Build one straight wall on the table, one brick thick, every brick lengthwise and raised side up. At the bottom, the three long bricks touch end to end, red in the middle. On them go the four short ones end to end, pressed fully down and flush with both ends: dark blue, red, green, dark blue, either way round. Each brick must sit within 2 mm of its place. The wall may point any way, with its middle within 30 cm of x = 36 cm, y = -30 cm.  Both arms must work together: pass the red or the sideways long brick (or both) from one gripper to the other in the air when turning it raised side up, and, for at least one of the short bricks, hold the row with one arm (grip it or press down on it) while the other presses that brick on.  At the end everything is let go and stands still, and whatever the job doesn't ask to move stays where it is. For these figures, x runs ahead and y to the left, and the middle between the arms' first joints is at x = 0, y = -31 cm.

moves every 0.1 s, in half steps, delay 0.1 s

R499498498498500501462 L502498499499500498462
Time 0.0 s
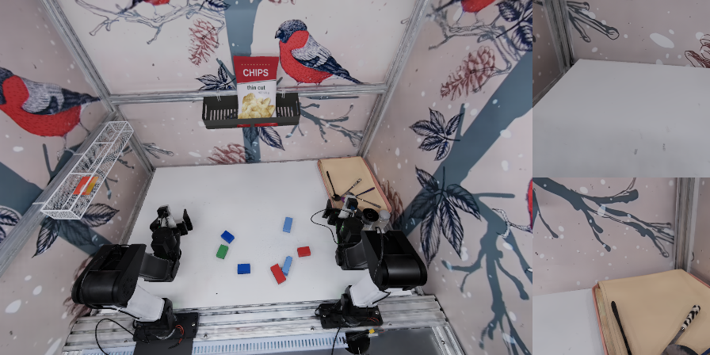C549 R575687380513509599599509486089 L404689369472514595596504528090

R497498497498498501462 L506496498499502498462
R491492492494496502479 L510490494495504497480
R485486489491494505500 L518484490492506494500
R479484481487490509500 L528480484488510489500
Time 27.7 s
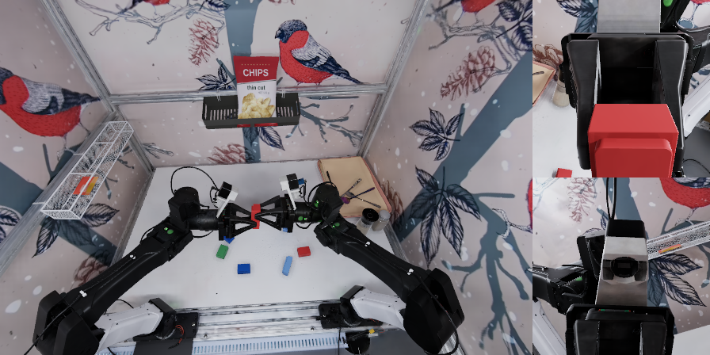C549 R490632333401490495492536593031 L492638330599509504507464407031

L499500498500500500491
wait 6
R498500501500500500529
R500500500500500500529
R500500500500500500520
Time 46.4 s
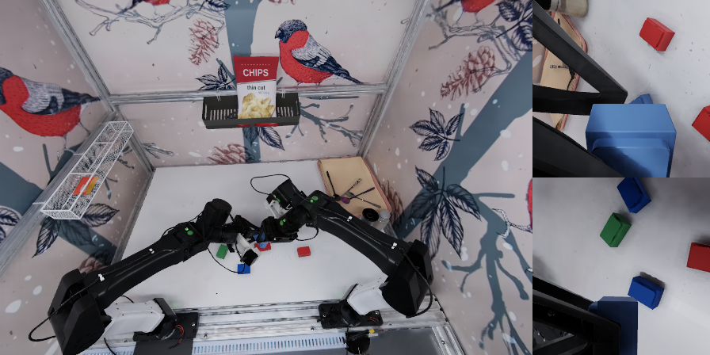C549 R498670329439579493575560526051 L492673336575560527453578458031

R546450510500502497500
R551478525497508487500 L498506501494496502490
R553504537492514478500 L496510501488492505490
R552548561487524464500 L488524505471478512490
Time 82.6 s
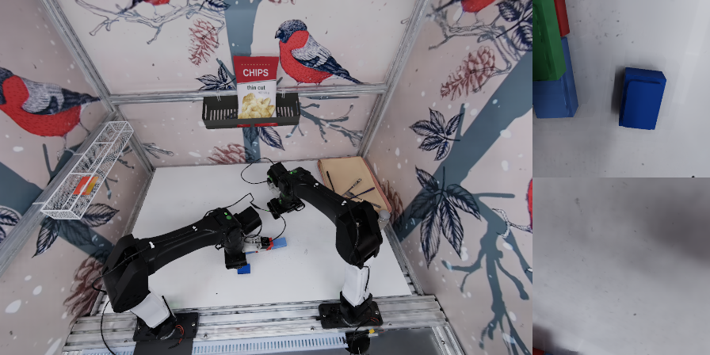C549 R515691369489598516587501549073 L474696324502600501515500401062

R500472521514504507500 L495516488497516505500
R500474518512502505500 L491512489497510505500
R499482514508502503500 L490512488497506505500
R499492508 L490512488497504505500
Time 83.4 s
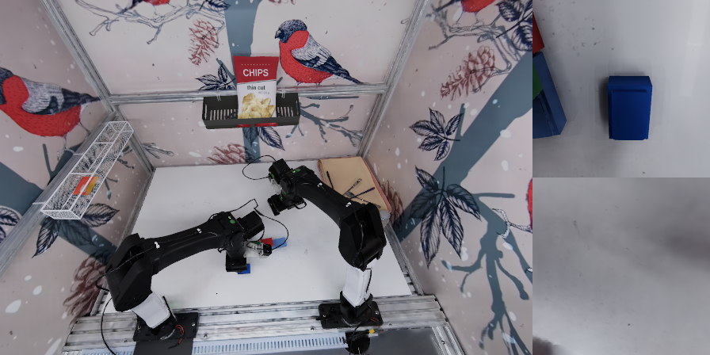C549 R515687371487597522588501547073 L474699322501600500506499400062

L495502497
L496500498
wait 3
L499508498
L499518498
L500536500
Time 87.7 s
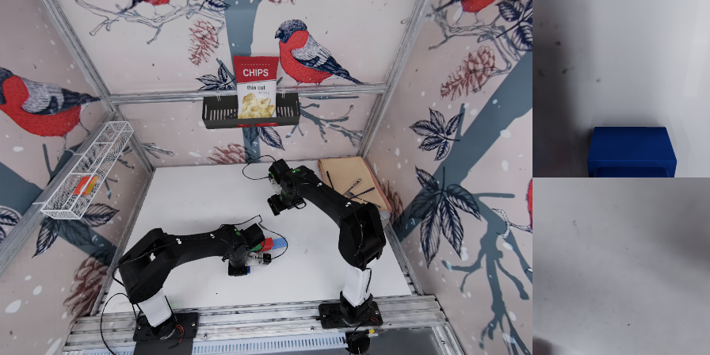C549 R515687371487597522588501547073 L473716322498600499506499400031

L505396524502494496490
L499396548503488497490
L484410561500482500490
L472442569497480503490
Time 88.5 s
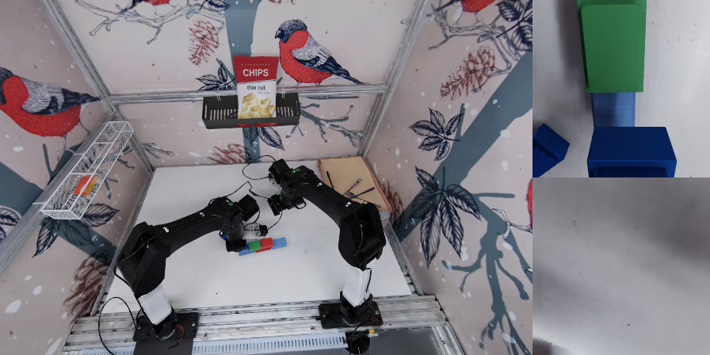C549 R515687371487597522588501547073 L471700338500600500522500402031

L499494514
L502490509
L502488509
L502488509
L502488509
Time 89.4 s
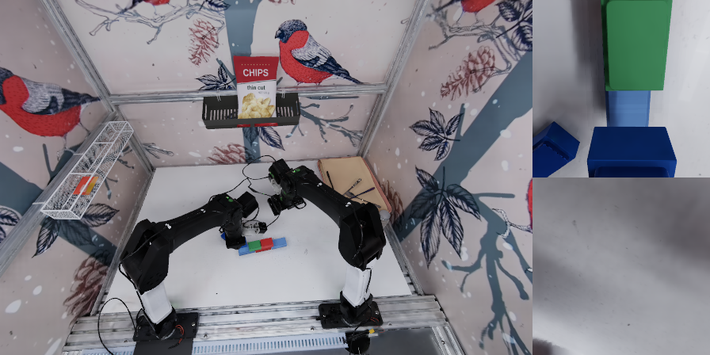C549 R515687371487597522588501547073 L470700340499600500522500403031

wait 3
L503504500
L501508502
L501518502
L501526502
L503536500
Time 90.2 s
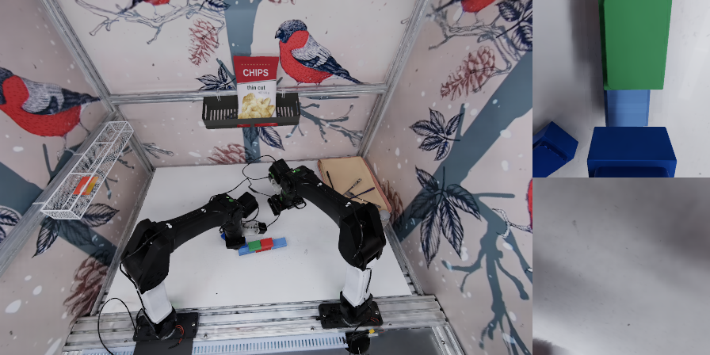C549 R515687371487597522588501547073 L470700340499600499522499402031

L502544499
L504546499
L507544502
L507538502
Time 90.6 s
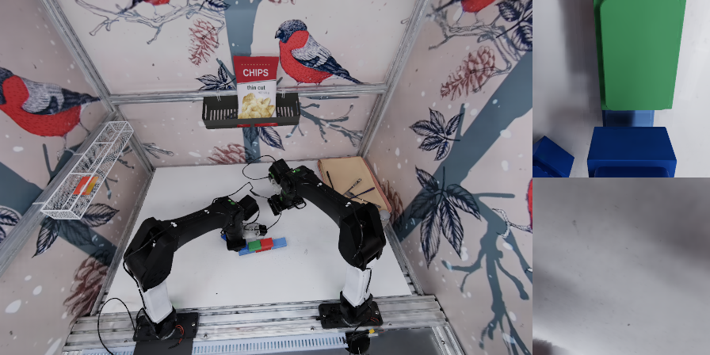C549 R515687371487597522588501547073 L470705340498600499522499402031

L506532500
L503526497
L502524496
L500520494
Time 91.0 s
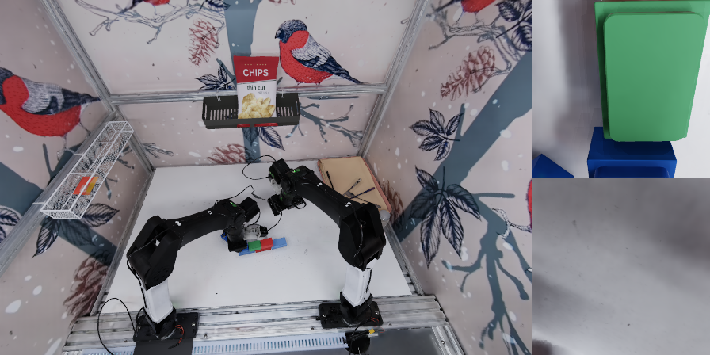C549 R515687371487597522588501547073 L471709341499600499522500402031

L500518494
L500514494
L500512494
L499512493
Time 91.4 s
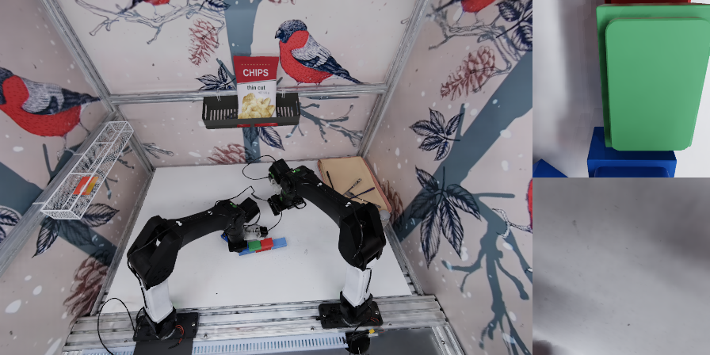C549 R515687371487597522588501547073 L471709341499600500522500402031

L499512493
L499510493
L502506496
L502502499
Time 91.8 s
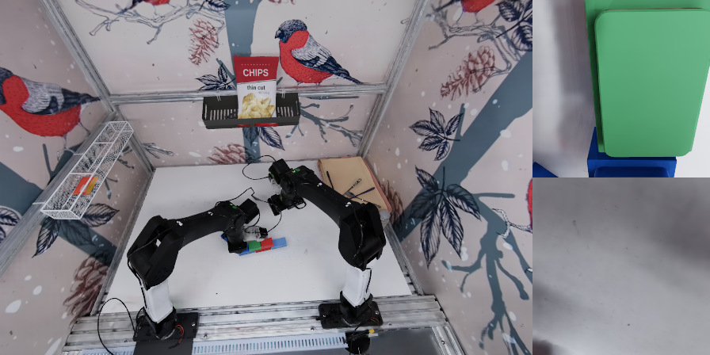C549 R515687371487597522588501547073 L470711340499600499522500402031

hold
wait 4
R500500500500500500479 L502502499500498500540
R499500498500500500479 L500502497500498500540
R499500498500500500488 L500502497498498501529
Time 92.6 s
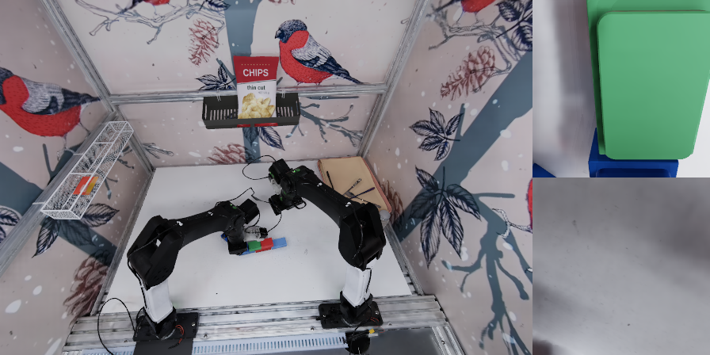C549 R515687371487597522588501547064 L471711340499600499522500403044

L501498502500500500505
L503496500
L503494500
L503494500
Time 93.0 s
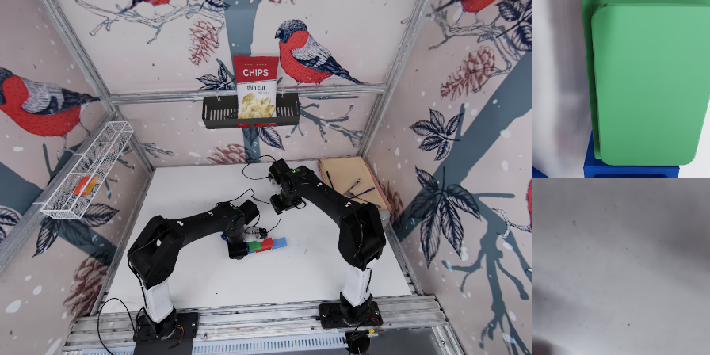C549 R515687371487597522588501547053 L470712340499600499523499403073

L501496502
L501494502
L501494502
L501490502
L501484502
L503466503
L501450502
L492430499500498497500
L478418493499496493500
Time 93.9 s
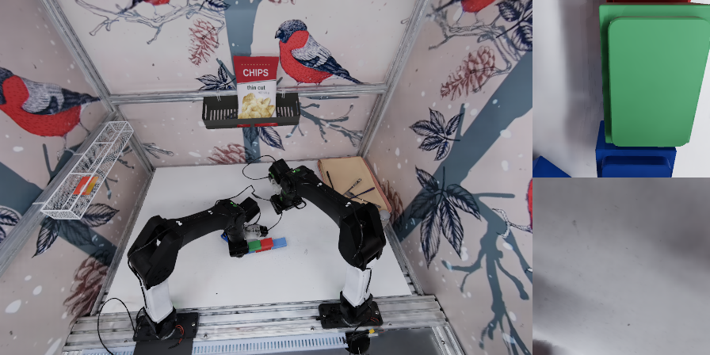C549 R515687371487597522588501547053 L471708341499600499523499403073

L447414485498490483500
L421414481501484473500
R490502498500498500500 L387434473504478462500
R480504496500496500500 L370456459505476454500
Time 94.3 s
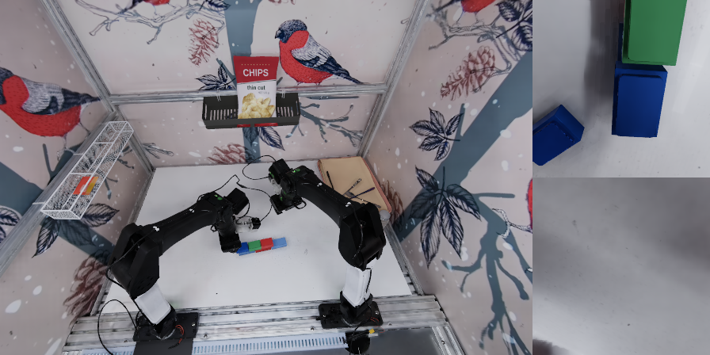C549 R515687371487597522588501547053 L466697340506600500528498404073

R453510488500490500500 L376474457514480451500
R425516480500482500500 L390478468522482449500
R387526470500474500500 L421482479529492457500
R366530467501470502500 L442484484531496465500
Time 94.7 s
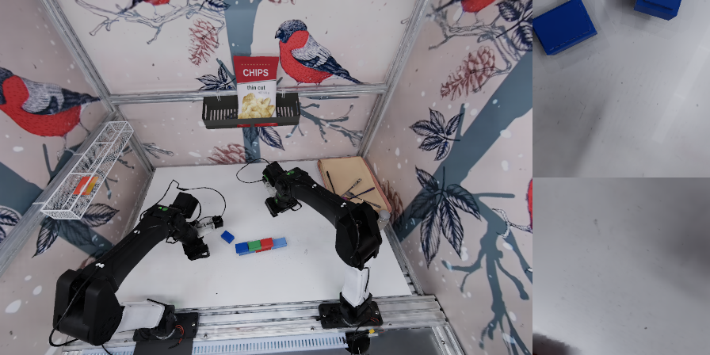C549 R508689369486597520585501553053 L440691333528595509549494413073

R351530465501468502500 L469488492526504475500
R347530463503468503500 L486492496521508482500
R347530463503468503500 L497494503516508488500
R354532459501470502500 L503498503512508492500
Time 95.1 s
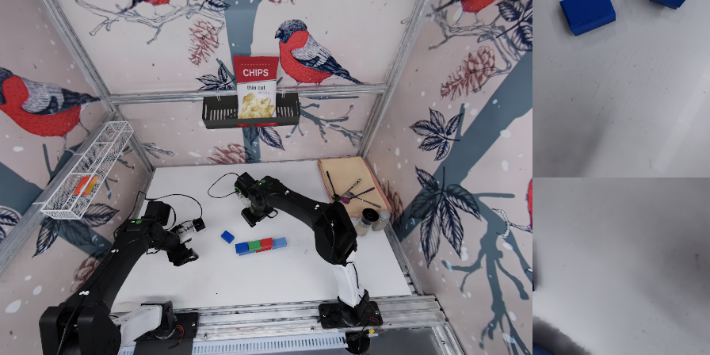C549 R484694362482597517573501569053 L433689331539590519552496414073

R375530462501474502500 L504498502509506495500
R396530463499476498500 L503500503507504496500
R433524471497482497500 L500500503507504496500
R455516481499488496500 L500500503507502496500
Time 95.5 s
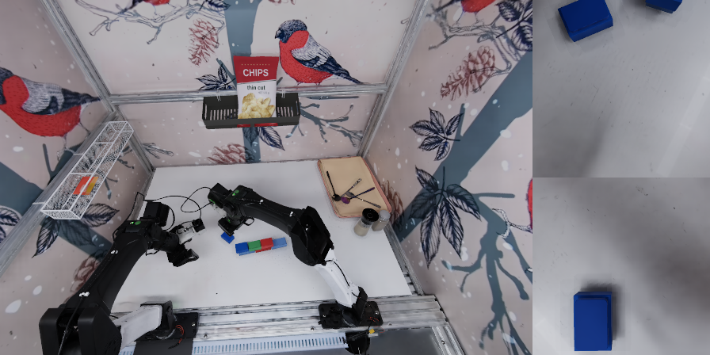C549 R463699356478596515562502578053 L434689331540589520550497413073

R483512486499492496500 L500500503506502498500
R495508491499494496500
R499508493
R498508494
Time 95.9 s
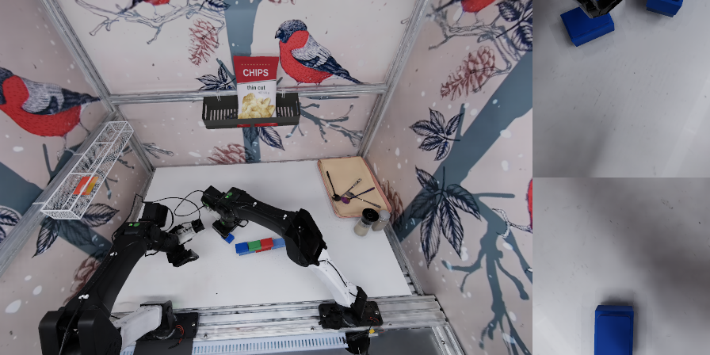C549 R460700355479597515560501580053 L434689331542588522549499413073

R496506495
R496506495
R495506497
R496506495
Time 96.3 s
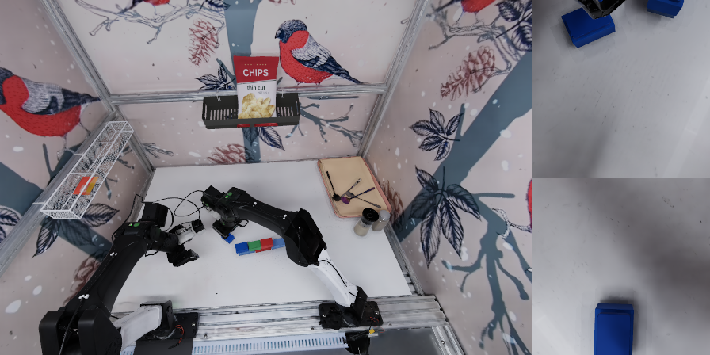C549 R460700355479597514559501580053 L434689331542588522549499413073

R497504497
hold
hold
hold
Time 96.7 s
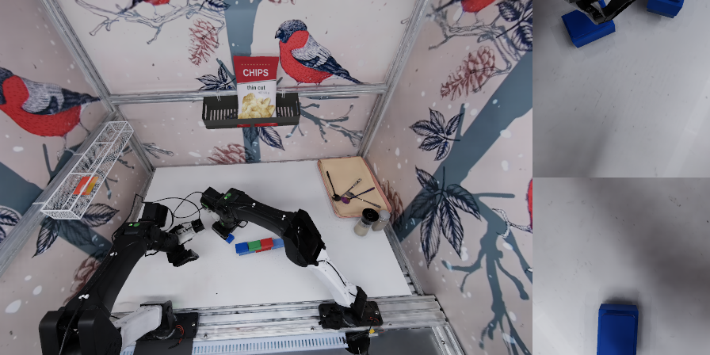C549 R460701354479597514558501581053 L434689331542588522549499413073

hold
R500506500
R498510501
R498522501
R497534500
R497550500500502500500
R499556498
R496556501
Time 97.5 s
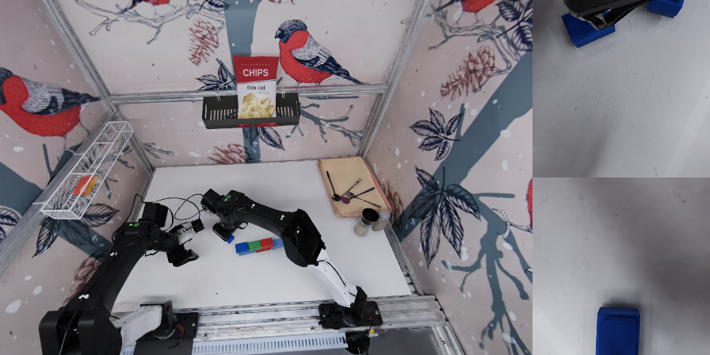C549 R460704354480597514558501581053 L434689331542588522549499413073

R496556501
R494552502
R496548501
R496542501
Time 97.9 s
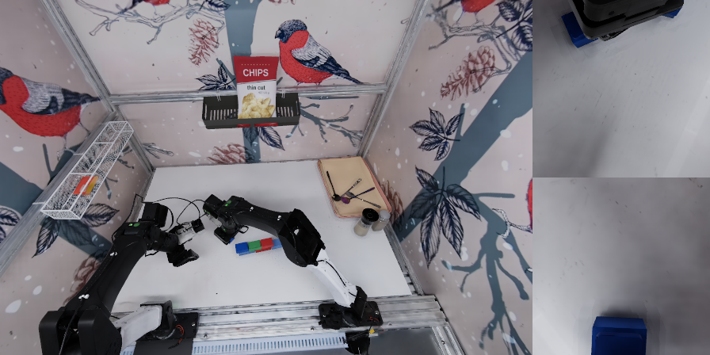C549 R460711354480597513558501581053 L434689331542588522549499413073

R498536501
R498530501
R500526500
R502522499
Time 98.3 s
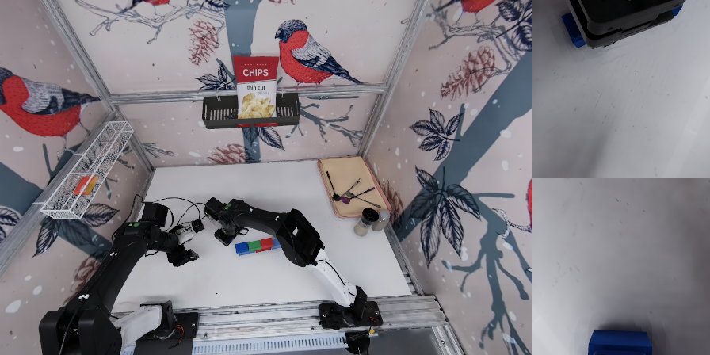C549 R459715354479597514558501581053 L434689331542588522549499413073

R503520497
R503518497
R503516497
R505516496
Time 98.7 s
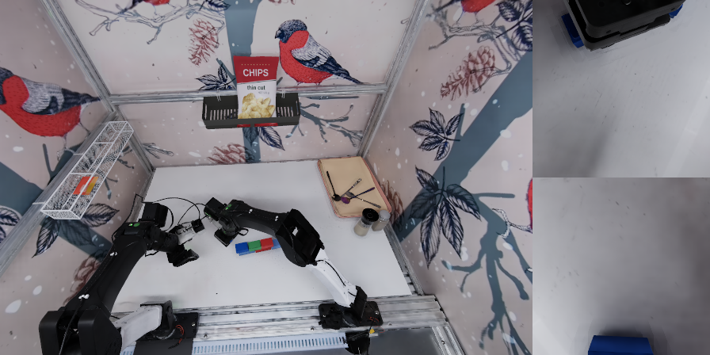C549 R459715355478597514558501581053 L434689331542588522549499413073

R505516496
R505514496
R503510497
hold
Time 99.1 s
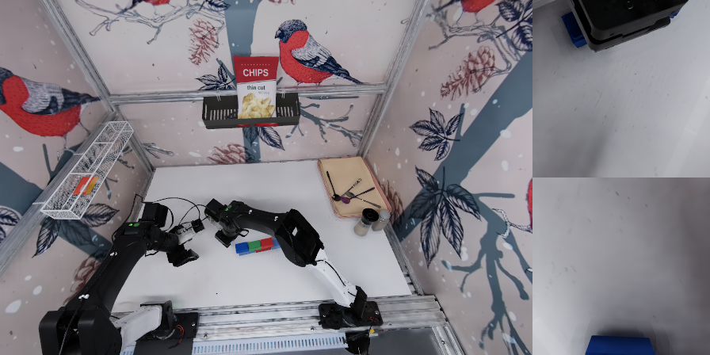C549 R459717354479597514558501581053 L434689331542588522549499413073

hold
hold
hold
hold
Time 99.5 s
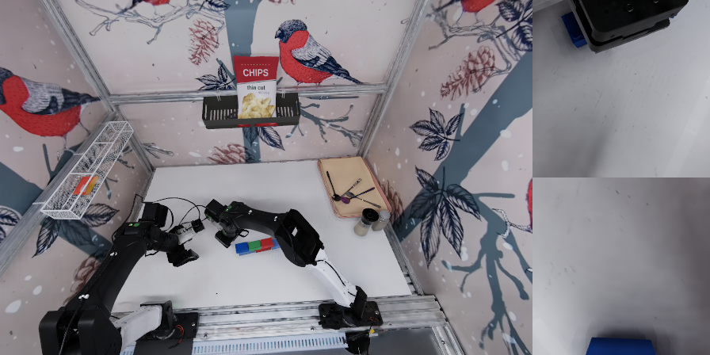C549 R459718354479597514559501581053 L434689331542588522549499413073

R501498502500500500467
R501498502500500500467
R500498500500500500482
R501498502500500500489
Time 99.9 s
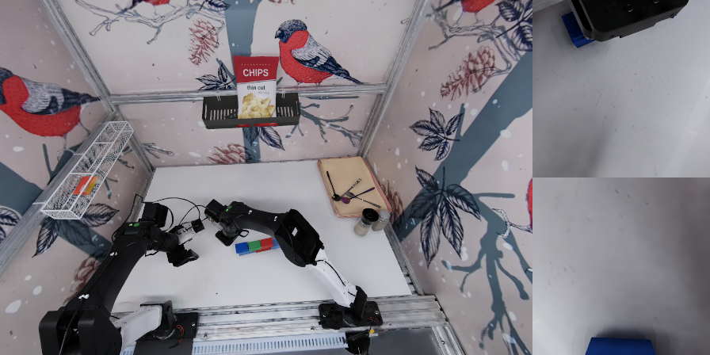C549 R459718354479597514559501581031 L434689331542588522549499413073

R500498500500500500489
R500498500500500500489
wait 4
R500494500
R500486500
R500470500
R498452501
R507430502501496502490
R513414502501494502490
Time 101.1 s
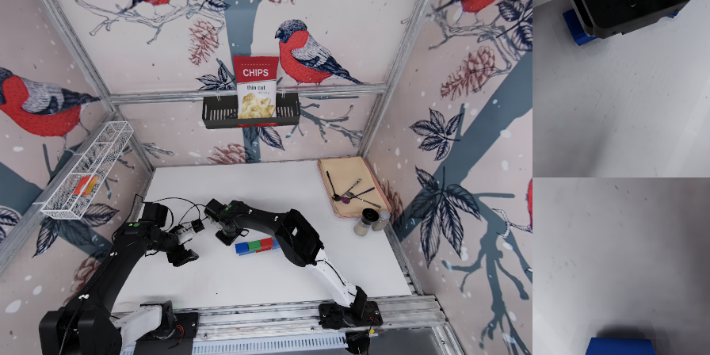C549 R460716354480597513559501581031 L434689331542588522549499413073

R541416499500480500490
R564406500502468499490
R599412499501450502490
R631430498500440500490
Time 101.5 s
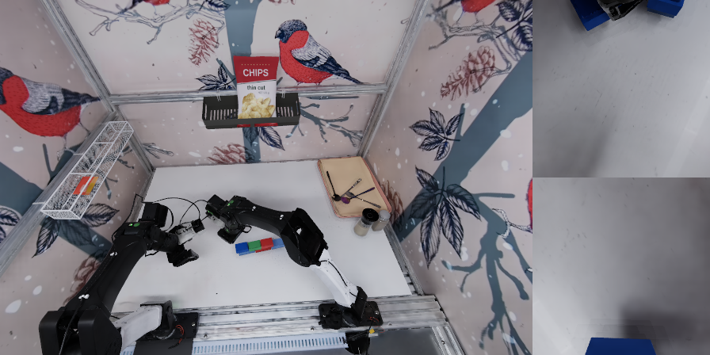C549 R465709352482598510552500586031 L434689331542588522549499413073

R649454493500428500490
R647466490501418504490
R637470485502412511490
R630470486503410516490
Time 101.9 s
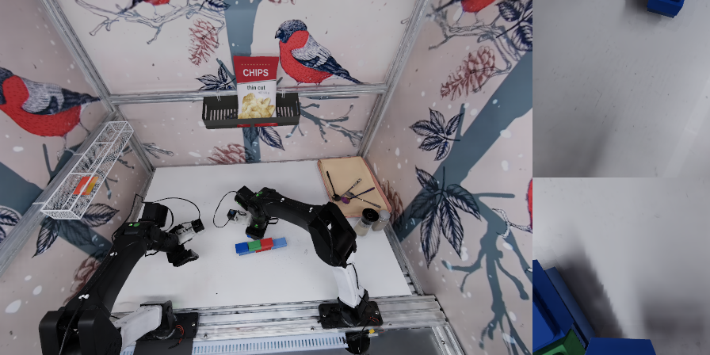C549 R491704351485599501526503597031 L434689331542588522549499413073

R606470485506418519490
R588472485506426519490
R555476484504442517490
R532480485503454516490
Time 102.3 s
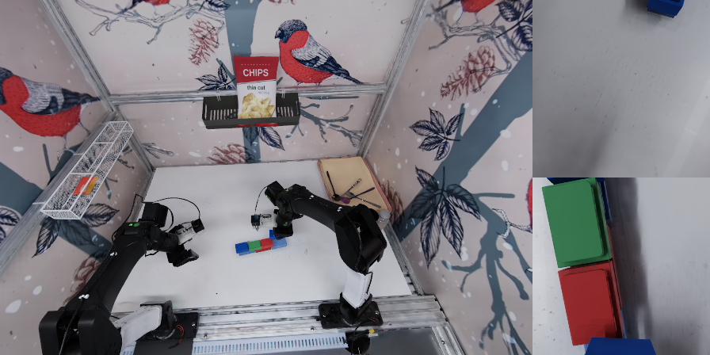C549 R511702351480598495494504600031 L434689331542588522549499413073

R512482487503470513490
R505484488501480510490
R499482490502488509490
R499482493502492509490
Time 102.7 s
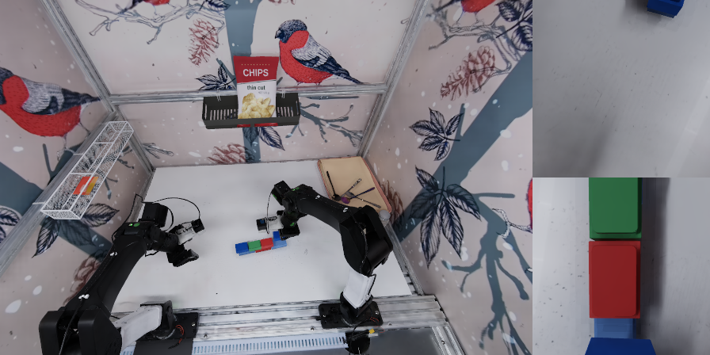C549 R514702350478597493480503598031 L434689331542588522549499413073

R499482493501494507490
R499482493501494507490
R500484494500496506490
R502490496
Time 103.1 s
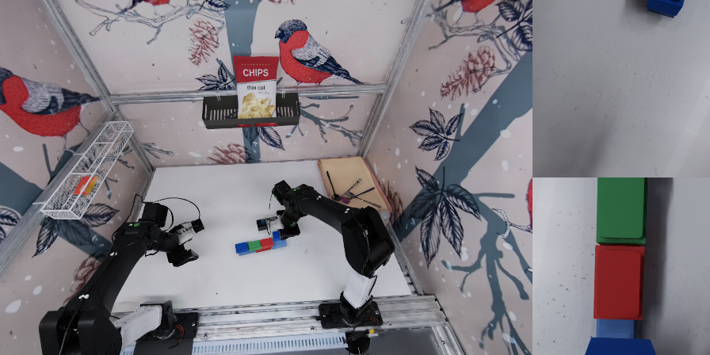C549 R513701350476597493478501597031 L434689331542588522549499413073

R503496495
R502500496
hold
hold
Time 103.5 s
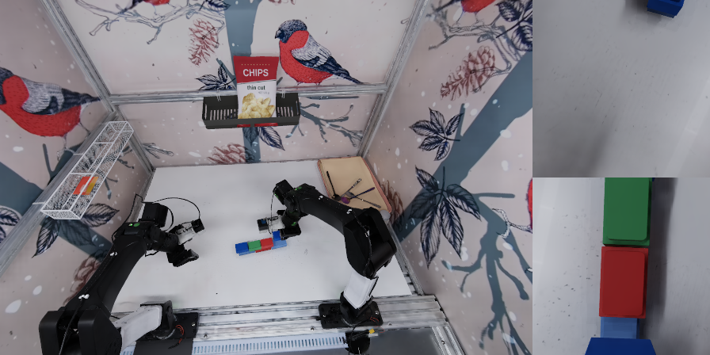C549 R513700349475596492477502597031 L434689331542588522549499413073

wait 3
R500504503 L513506502500504500500
R500510503 L522512504500508500500
R501520504 L550530512500520500500
R504530505 L574544521500528500500
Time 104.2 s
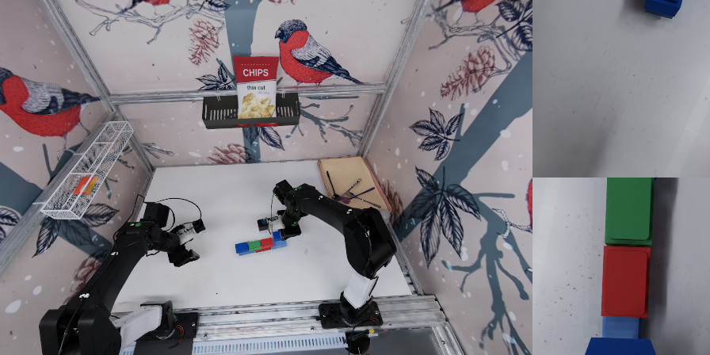C549 R513700349475596492477502597031 L435690331542588521546499411073

R503540503 L592554524500534500500
R501546504 L597554527504532499500
R494546505 L579540524506524498500
R491548505 L559528523507516496500
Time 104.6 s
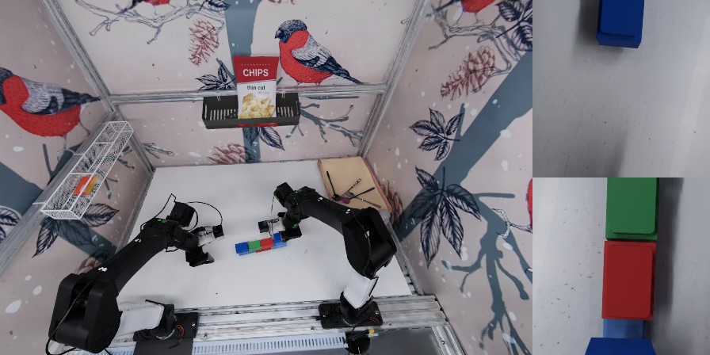C549 R514704349475596492477502597031 L449699332545589509528496404073

R491546505 L533512519507506496500
R495542504 L517504514506502498500
R497536505 L511500506
R497532503 L508500503
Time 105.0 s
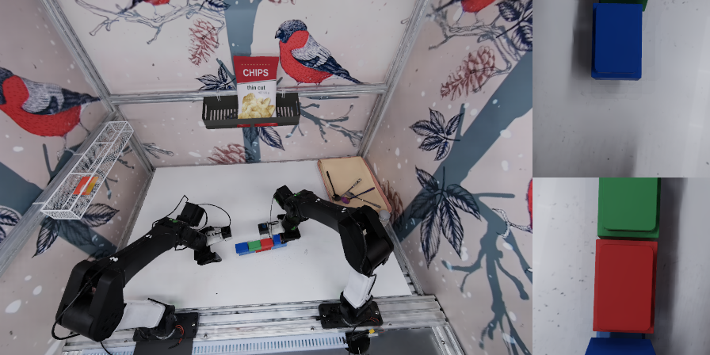C549 R514708349475596493477501597031 L453702334546588509523498403073

R498528501 L508502501
R500524500 L507502499
R500522500 L506502500
R500520500
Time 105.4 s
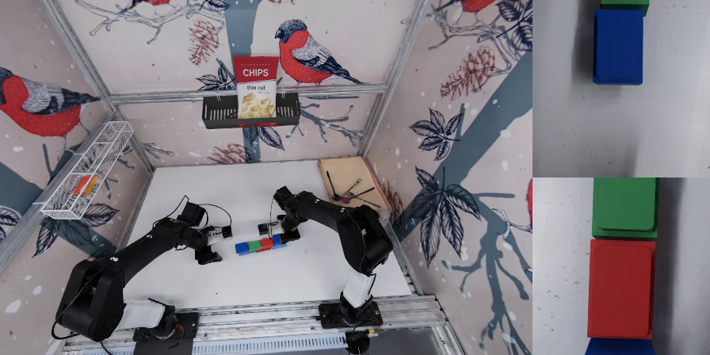C549 R513709350474596494477500597031 L454702335547588510523499403073

R502520499
R502520499
R502518499
R502510499
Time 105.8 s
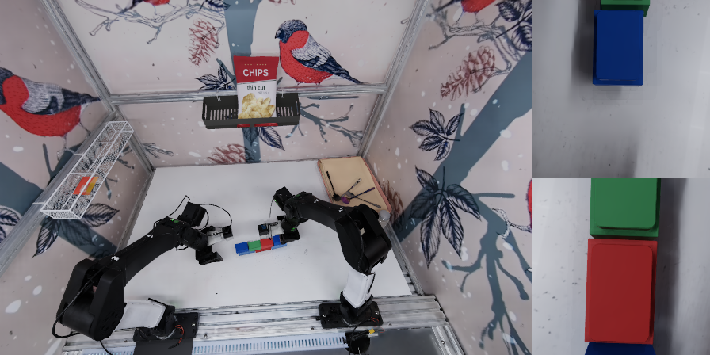C549 R513710350474596493477501597031 L454702335546588510523498403073

hold
hold
hold
R500500500502500499540
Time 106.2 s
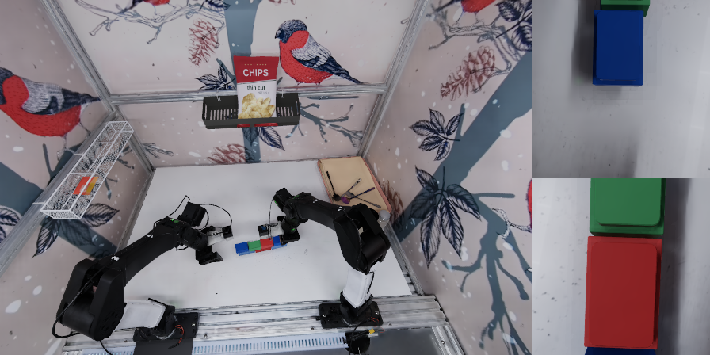C549 R513712349475596492477502597031 L454702335546588510523498403073

R500500500502500499540
R500500500502500499530
R500500500502500499505
hold
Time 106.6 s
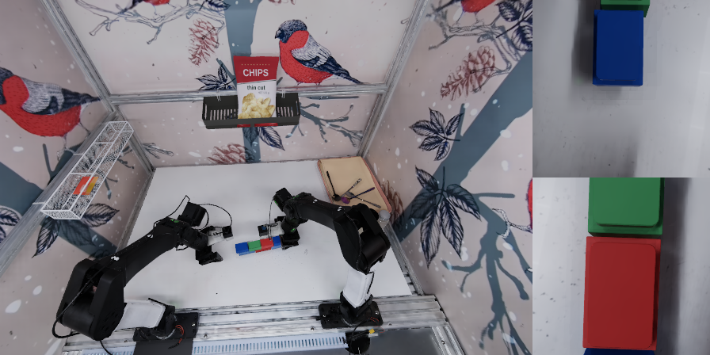C549 R513712350475596492477502597071 L454702335546588510523498403073

hold
hold
hold
hold
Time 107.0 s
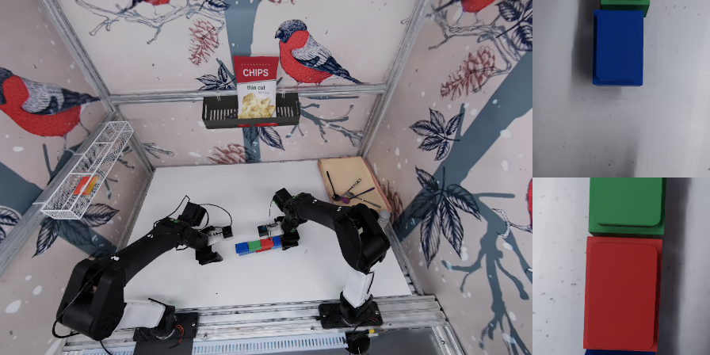C549 R513712350475597493477501597073 L454702335546588510523498403073

hold
R500492500
R500484500
R498466501
R498446501
R509428508500500506500 L507498502
R522418510501502510500 L514498504500502503500
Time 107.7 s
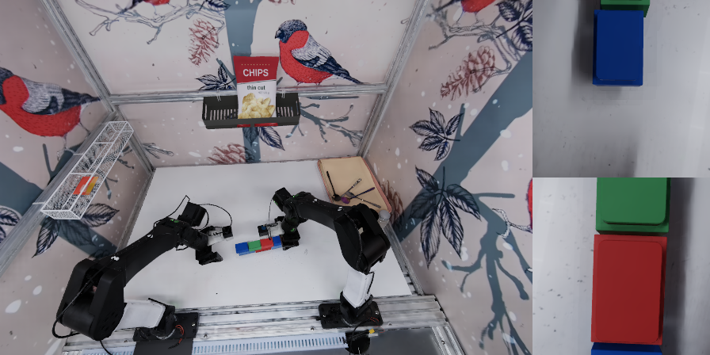C549 R514710349476597492477503597073 L454702335546588510523498403073

R553436512496502517500 L532496512497502505500
R576456514492500525500 L546490523498500507500
R584482512492498531500 L570482535501498510500
R581500502493494535500 L581480539502498511500
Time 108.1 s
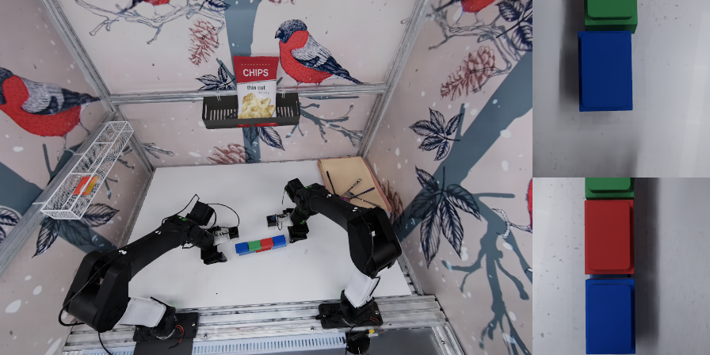C549 R520702352471596493482502598073 L459703334544589506520497402073

R554504493496490532500 L578482536502496511500
R530498495502488530500 L567486532501492510500
R504488499504488523500 L542490524499490508500
R493484498506488519500 L528490521500492506500
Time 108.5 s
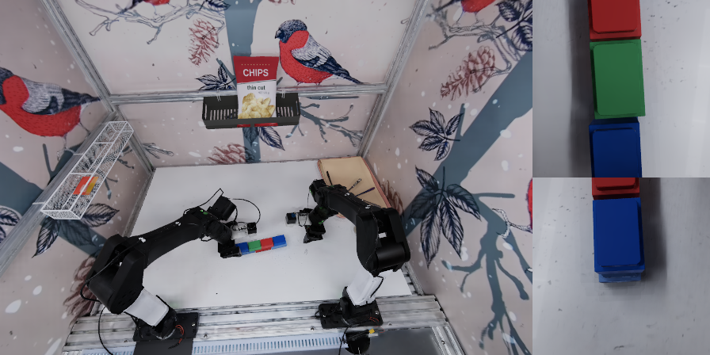C549 R535705353460591489484504599073 L473701339540592505517499401073

R490484501506492513500 L510518515501492504500
R492486499504494510500 L504544510500494503500
R493486498502496509500 L501558507
R494486500502496509500 L500564506
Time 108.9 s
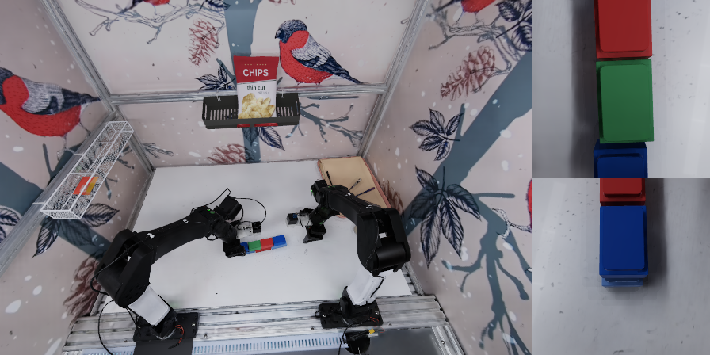C549 R534705353457590489481503598073 L475705340537593505519498402073

R494488500502498506500 L504552510
R497490500 L506542513506498498500
R500494500 L507530515507498496500
L505524512506498498500
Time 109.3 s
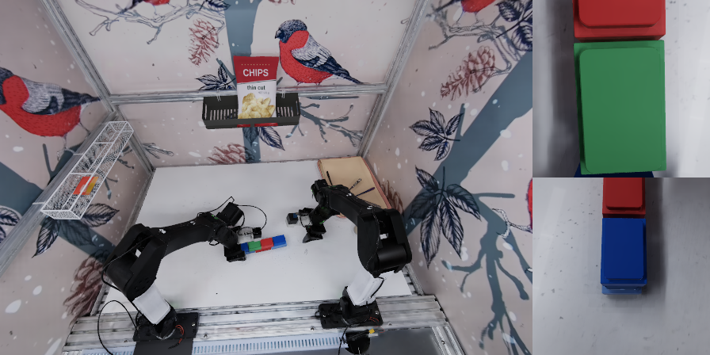C549 R533703353454588490479501598073 L475714339536593504519497402073

L505514512
L504510510
L502506506
L501504504
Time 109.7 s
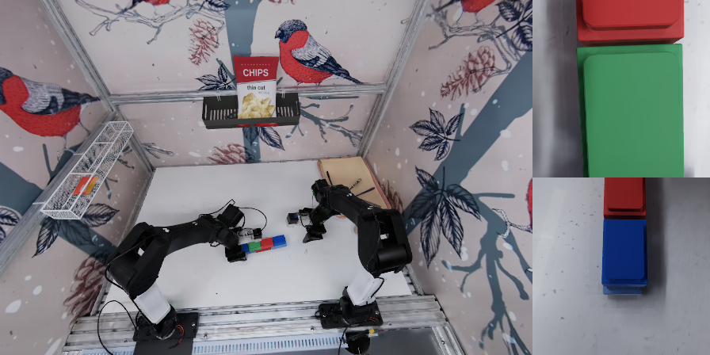C549 R533703353454588490479501598073 L476716340537593505519498402073

L500504503
L498506501
L498504501
L498504501
